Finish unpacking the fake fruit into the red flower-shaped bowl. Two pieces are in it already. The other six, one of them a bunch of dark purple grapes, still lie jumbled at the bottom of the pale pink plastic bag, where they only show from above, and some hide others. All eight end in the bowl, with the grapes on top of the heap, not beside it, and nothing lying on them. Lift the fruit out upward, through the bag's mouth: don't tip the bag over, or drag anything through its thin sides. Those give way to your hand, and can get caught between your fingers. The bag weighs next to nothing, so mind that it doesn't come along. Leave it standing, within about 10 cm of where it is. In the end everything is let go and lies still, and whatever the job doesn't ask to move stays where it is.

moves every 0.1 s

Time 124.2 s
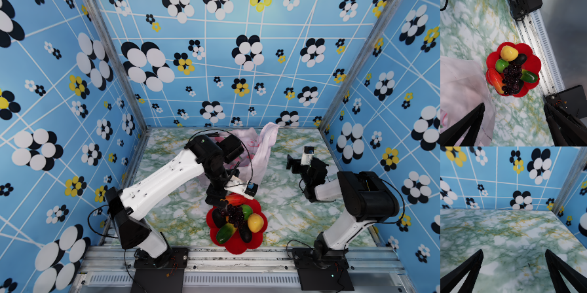C549 R599682393502524597600498499092 L509650320530595488463500407091

hold
hold
hold
hold
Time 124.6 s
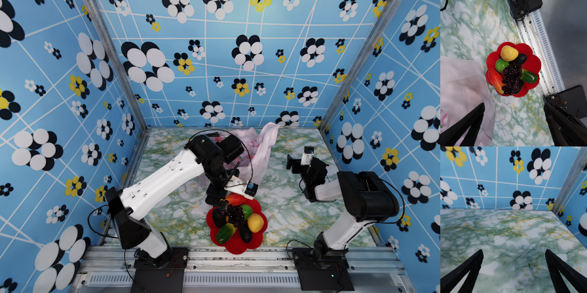C549 R599682393502524597600498499092 L509650320530595488463500407091

hold
hold
hold
hold
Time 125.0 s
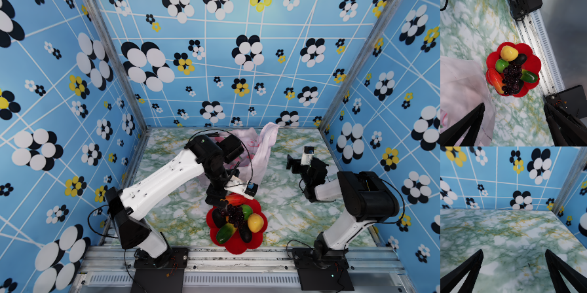C549 R599682393502524597600498499092 L509650320530595488463500407091

done
